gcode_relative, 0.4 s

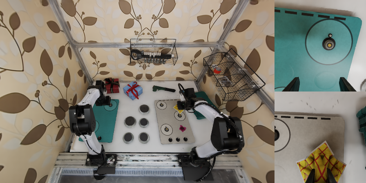R 368 -279 102, 45 3 -89, 8 -100 1, 18. L 381 328 108, 19 1 -98, 6 -100 0, 62. Camera -117 54 888, 63 1 -78, 1 -100 -1

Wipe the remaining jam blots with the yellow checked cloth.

T1 G91 G1 X-98.7 Y-6.0 Z-0.7 A0.0 B-0.8 C0.3 S0.0
T2 G91 G1 X0.0 Y0.0 Z0.0 A0.0 B0.0 C0.0 S62.0
